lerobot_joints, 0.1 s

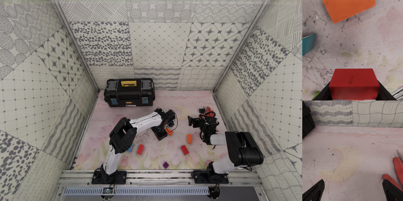R joints 0 89 21 45 -11 -2, 382 -278 95, 90 17 -39, 16 -98 -6, 93. L joints -51 118 94 -67 -1 8, 240 4 75, -3 3 -100, -86 -50 1, 59. Camera -117 61 903, 63 -1 -78, -1 -100 1
{"right_j1.pos": 0.0, "right_j2.pos": 89.2, "right_j3.pos": 21.0, "right_j4.pos": 45.3, "right_j5.pos": -11.0, "right_j6.pos": -1.6, "right_grip.pos": 100, "left_j1.pos": -51.4, "left_j2.pos": 118.5, "left_j3.pos": 94.2, "left_j4.pos": -67.4, "left_j5.pos": -0.9, "left_j6.pos": 8.0, "left_grip.pos": 64}

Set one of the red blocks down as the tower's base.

{"right_j1.pos": 0.0, "right_j2.pos": 89.2, "right_j3.pos": 21.0, "right_j4.pos": 45.3, "right_j5.pos": -11.0, "right_j6.pos": -1.6, "right_grip.pos": 100, "left_j1.pos": -55.5, "left_j2.pos": 117.6, "left_j3.pos": 89.5, "left_j4.pos": -62.0, "left_j5.pos": -1.0, "left_j6.pos": -10.3, "left_grip.pos": 53}
